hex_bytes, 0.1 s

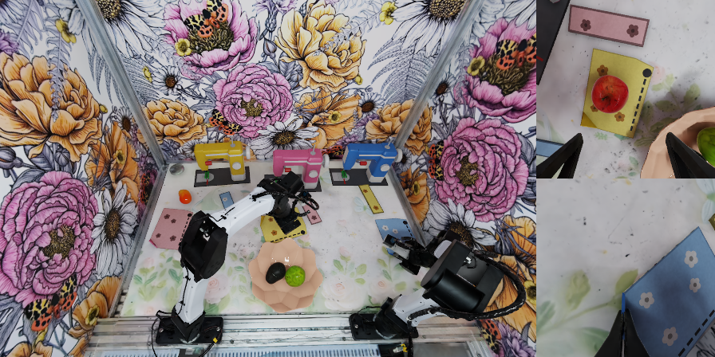R 488 891 373, -22 87 43, 55 -26 80, 3. L 65 791 472, 20 96 21, 52 8 -85, 93. Camera 912, 0 76 65, 100 0 0

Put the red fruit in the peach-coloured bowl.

8008008007FF7F57FFFFF81B7E18087F980F800000
